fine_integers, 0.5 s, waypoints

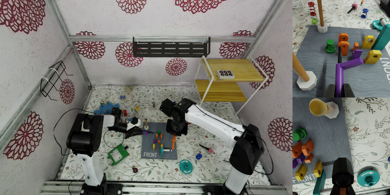R 255 -67 138, 1 -2 -100, -22 -97 2, 10. L 297 122 69, -5 -92 -39, -100 2 7, 10. Camera -74 76 833, 65 2 -76, 2 -100 -1
25474,-6722,13840,30992,-3513,165,980,29720,12210,6892,15021,-14681,9182,1024

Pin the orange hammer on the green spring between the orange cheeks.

29774,-901,11304,31416,-1303,212,0,28861,11883,5469,14903,-14350,8856,0
